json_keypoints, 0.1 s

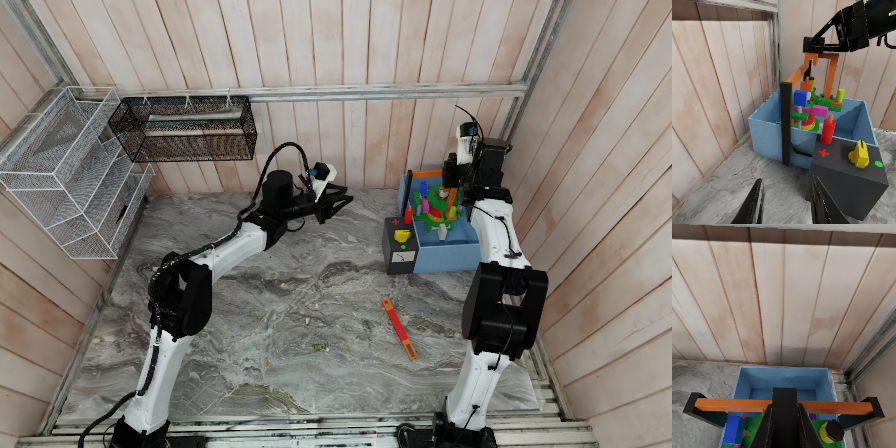R 581 -389 279, 92 4 -39, 5 -100 1, 16. L 536 -115 222, 37 -92 -12, -93 -38 -1, 32. Camera -115 -96 903, 63 1 -78, -2 -100 -3
{"right": {"points": [470.8, -394.4, 326.0, 580.1, -371.1, 278.7, 582.0, -406.9, 279.1]}, "left": {"points": [491.1, -4.1, 235.5, 512.0, -124.3, 221.4, 560.1, -104.7, 221.7]}}

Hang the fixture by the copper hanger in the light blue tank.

{"right": {"points": [472.7, -395.0, 325.7, 582.5, -380.2, 278.7, 583.5, -400.1, 278.9]}, "left": {"points": [491.3, -4.0, 235.4, 511.7, -124.3, 221.4, 560.2, -104.8, 221.6]}}
